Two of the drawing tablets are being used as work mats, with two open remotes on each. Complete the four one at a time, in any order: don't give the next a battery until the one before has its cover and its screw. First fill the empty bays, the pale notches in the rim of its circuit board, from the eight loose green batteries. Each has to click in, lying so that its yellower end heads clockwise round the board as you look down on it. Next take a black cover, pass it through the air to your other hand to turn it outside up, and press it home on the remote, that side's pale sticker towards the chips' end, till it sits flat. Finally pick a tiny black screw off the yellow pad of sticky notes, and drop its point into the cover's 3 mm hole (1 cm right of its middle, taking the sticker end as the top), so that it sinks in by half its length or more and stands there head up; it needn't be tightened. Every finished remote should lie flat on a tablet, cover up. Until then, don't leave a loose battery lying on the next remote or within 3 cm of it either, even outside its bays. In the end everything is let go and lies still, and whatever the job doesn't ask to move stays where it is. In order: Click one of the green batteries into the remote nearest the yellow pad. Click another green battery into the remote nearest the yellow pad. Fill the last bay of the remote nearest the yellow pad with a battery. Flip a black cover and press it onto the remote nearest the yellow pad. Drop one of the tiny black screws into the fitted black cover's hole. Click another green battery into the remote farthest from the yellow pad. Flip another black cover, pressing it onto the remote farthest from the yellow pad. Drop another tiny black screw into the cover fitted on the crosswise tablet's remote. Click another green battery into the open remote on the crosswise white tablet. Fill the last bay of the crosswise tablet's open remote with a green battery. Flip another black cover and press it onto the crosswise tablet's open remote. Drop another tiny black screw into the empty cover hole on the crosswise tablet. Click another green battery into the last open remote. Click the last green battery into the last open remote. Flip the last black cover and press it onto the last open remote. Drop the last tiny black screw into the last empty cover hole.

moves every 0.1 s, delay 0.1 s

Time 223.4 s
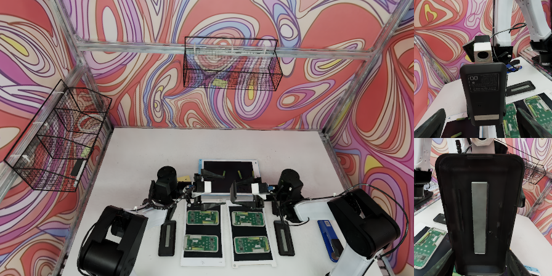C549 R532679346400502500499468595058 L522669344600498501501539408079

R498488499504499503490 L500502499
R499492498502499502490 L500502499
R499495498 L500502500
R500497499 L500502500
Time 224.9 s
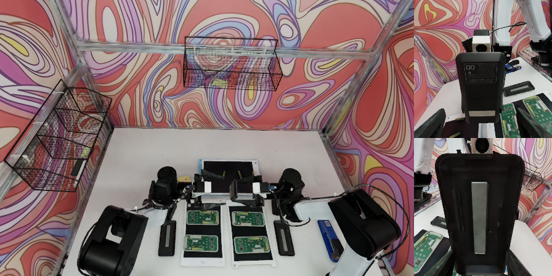C549 R532676346400499499499464593058 L523669343600498500501538407079

L521503501
L522499504
L516492507502498498500
L511490508503497498500
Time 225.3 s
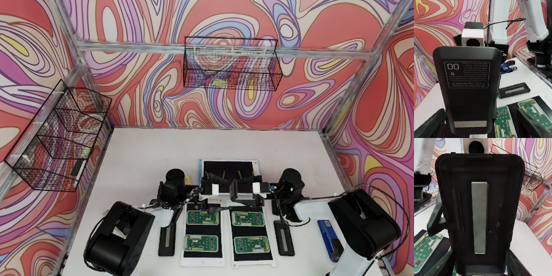C549 R532676346400499499499464593058 L529673342600499498499533406079

L506490506504498498500
L504490506504499498500
L502490506504499498500
L502490506504499498500
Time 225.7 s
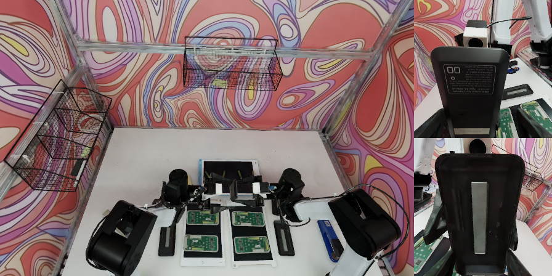C549 R532676346400499499499464593058 L530673342600499500500532405079

L501489505505499498500
L501489505505500498500
L501491504504500498500
L501494502503500499500
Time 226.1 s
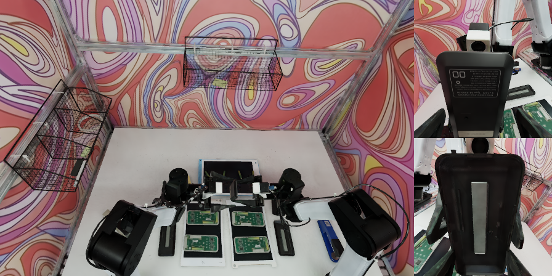C549 R532676346400499499499464593058 L531671343600498500500534406079

L500498501
hold
hold
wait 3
L500501500500500500460
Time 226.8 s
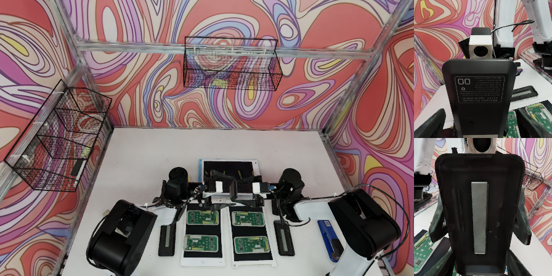C549 R532676346400499499499464593058 L531670343600497500501536407079

L500501500500500500460
L500501500500500500460
L500501500500500500460
L500501500500500500460
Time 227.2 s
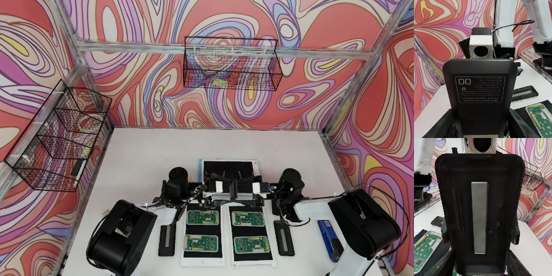C549 R532676345400499498499465593058 L531670344600497500501536407058

L500501500500500500460
R500500500500500500523
R500500500500500500523
R503500500500500500521 L499501500
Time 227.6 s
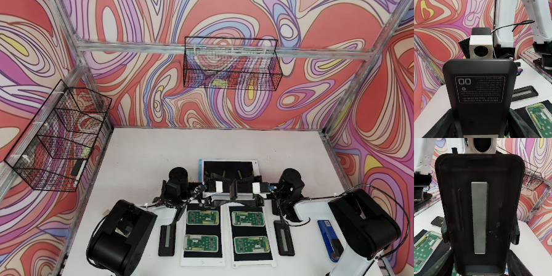C549 R532676345400499498499465593069 L531670344600497500501536407058

R506500500
R515500500 L496501500499496503490
R523501500 L495503500498492506490
R533504501491505497494 L488509499493486512490
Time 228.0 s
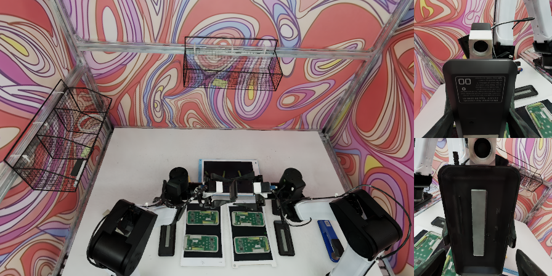C549 R533675346400499499499464593080 L531671344600499501501535406058

R538507499482509496494 L481515498490482516490
R539511499472514493500 L476524498487481521490
R539517501465517492500 L474534499485481524490
R536525504460520491500 L471543498483483529490
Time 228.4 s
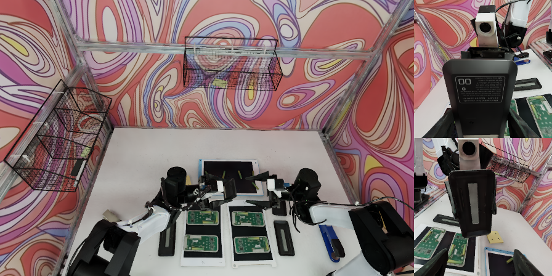C549 R545673346400502509508474596075 L526671344598512517512531406058

R534533505456522490500 L468545498483484531490
R533540505453524489500 L464543498484486535490
R533542505452526488500 L461540497486487538490
R535544505449529486500 L456543494486491544490
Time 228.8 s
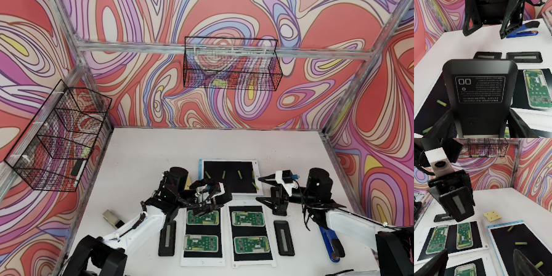C549 R555676349405516528529506595075 L519683344586543527519522404058

R537543506448532484500 L451547491484494549490
R539543507448536481500 L448553488481499556490
R542546506447539479500 L444561484477503561490
R543552503447541475500 L450556478476507557490
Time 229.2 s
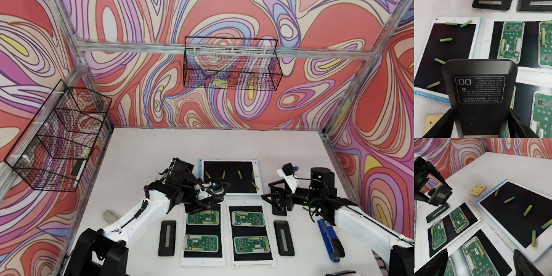C549 R565685352421545541559538571075 L508693347556579525517519403058

R544555502448542472500 L453546477478509552490
R543560499450541467500 L463529478483509539490
R542562496453540464500 L472517482487508529490
R538557493461534463500 L480506484491505518490
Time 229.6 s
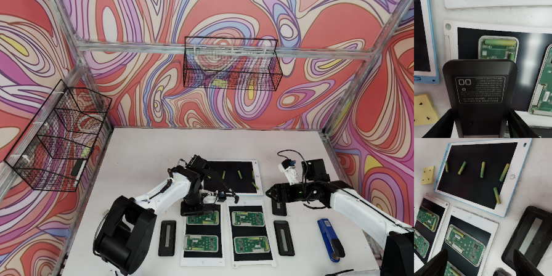C549 R575697356454581537589540523075 L500707346515599507503506400058

R535551491467528465500 L486501486494503511490
R528540490476520471500 L490499487495502507490
R522530490482514478500 L493499489495502504490
R516519491489509485500 L494498490496501503490
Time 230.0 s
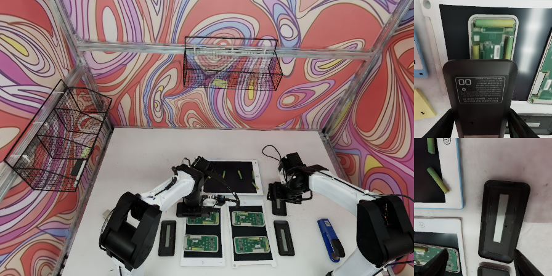C549 R582711356487598516599514492075 L497709345505600504500504400058

R511512492493505491500 L495498490496501503490
R508508494495503494500 L496499492496501502490
R505507495495502496500 L498498494
R504507496496501497500 L499499497
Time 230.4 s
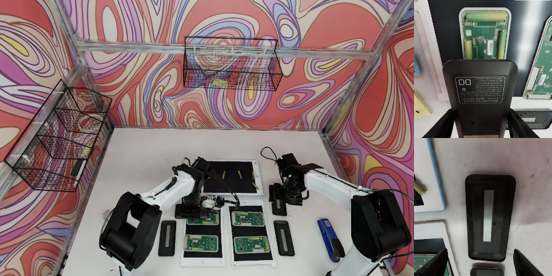C549 R584713355496599513599506486075 L496708343502600501499501400058

R503507496496501498500
R503507496496501498500
R502505497497500499500
R501502499
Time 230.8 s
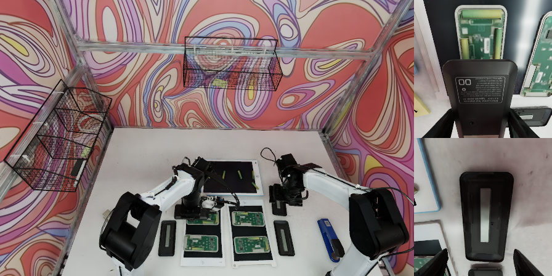C549 R585714354498599510599504485075 L495708342502600500498500400058

hold
hold
hold
hold
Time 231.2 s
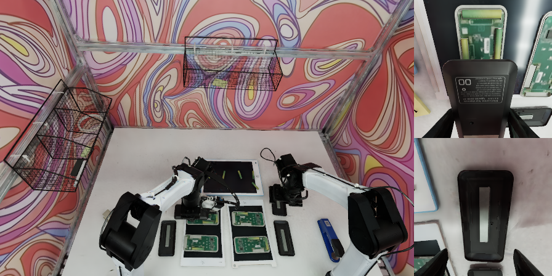C549 R585714354498600509599503485075 L495708342502600500498500400058

hold
L506503500
L511506500
L519510501501499499490
L525512503502499498490
L528513504503498498490
L528513506504497497490
